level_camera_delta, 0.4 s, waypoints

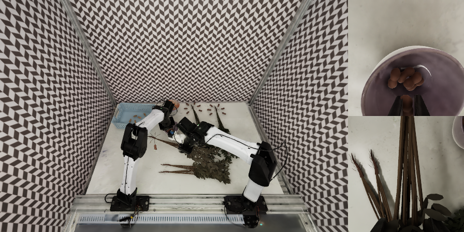R 34 740 367, -32 94 13, 37 0 93, 51. L -52 825 559, 13 97 21, 95 -18 27, 14. Camera 888, -2 78 63, 100 2 0

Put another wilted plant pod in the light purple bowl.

R500500500500500500497 L509517511504501502514
